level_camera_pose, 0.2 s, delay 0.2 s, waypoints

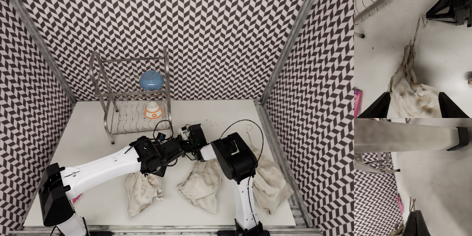R -57 846 512, -89 38 24, 36 93 -12, 2. L -106 725 357, -16 89 44, 94 27 -22, 62. Camera 889, 0 78 63, 100 1 0
R486712378411538524536593488002 L473681339484589544594527478062

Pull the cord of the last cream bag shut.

R486711378411537525536593488000 L473682339484589543594527478062
